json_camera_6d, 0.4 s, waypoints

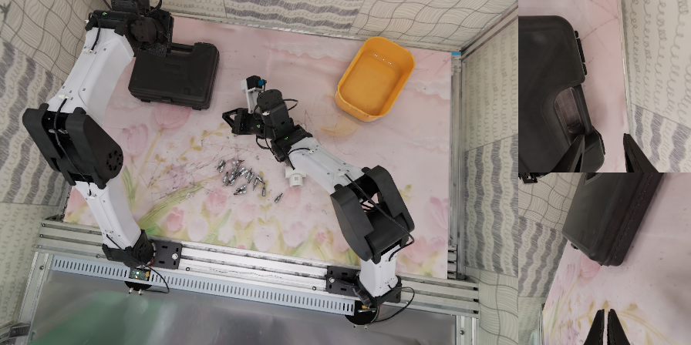R -88 -159 708, -81 -31 50, 56 -15 81, 2. L -250 -384 691, 6 -46 88, 27 -84 -46, 39. Camera 738, 0 -17 -99
{"right": {"position": [-0.088, -0.159, 0.708], "rotation": [0.178, -0.938, -0.297, 0.562, -0.151, 0.813], "gripper": 0.002}, "left": {"position": [-0.250, -0.384, 0.691], "rotation": [-0.960, -0.268, -0.075, 0.272, -0.844, -0.462], "gripper": 0.039}}

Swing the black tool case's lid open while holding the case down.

{"right": {"position": [-0.098, -0.157, 0.707], "rotation": [0.163, -0.944, -0.288, 0.540, -0.159, 0.827], "gripper": 0.003}, "left": {"position": [-0.254, -0.390, 0.706], "rotation": [-0.986, -0.167, 0.015, 0.147, -0.901, -0.408], "gripper": 0.038}}
